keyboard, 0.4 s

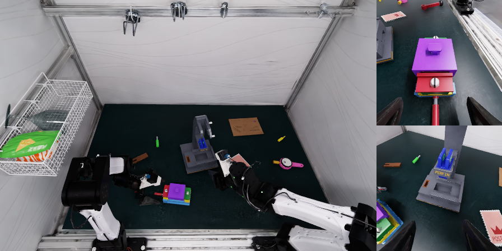R 127 739 383, -45 53 72, 85 1 52, 65. L -116 832 325, 86 50 -11, -13 1 -99, 93. Camera 877, 1 77 64, 100 -1 0

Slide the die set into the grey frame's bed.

L> d11 f5 s3
